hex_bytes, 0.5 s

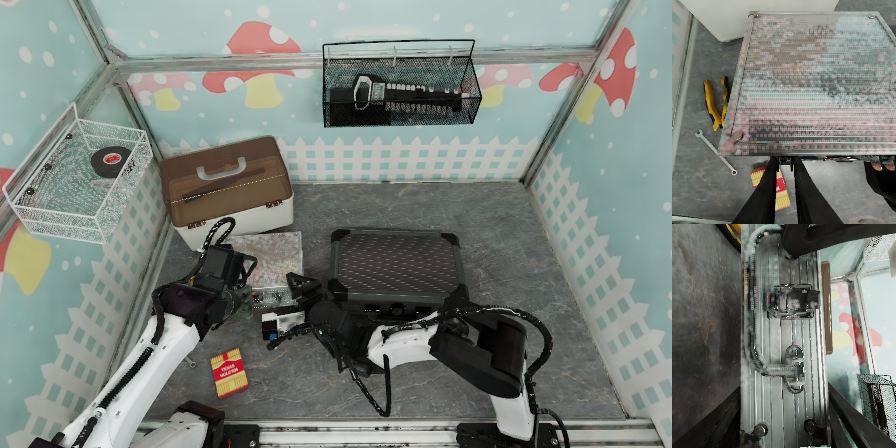R -103 762 416, -59 22 78, 2 -96 28, 65. L -225 734 373, -6 87 49, 99 2 10, 14. Camera 883, -1 78 62, 100 1 0

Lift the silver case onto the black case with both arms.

795BAC6C07E8804807BDA9D49454F68077FE80AFFF
